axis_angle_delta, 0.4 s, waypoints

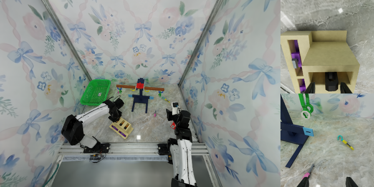R 248 -299 225, 90 15 -42, 17 -99 0, 47. L 217 154 103, 1 -1 -100, 82 -57 1, 35. Camera -121 -56 898, 63 0 -78, 0 -100 0

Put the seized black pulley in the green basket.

right position: 0.0 0.0 0.1; rotation: -0.42 0.82 0.39 0.5; gripper: 4.6
left position: 0.4 -0.2 -1.1; rotation: 0.53 -0.82 0.23 0.2; gripper: 3.4
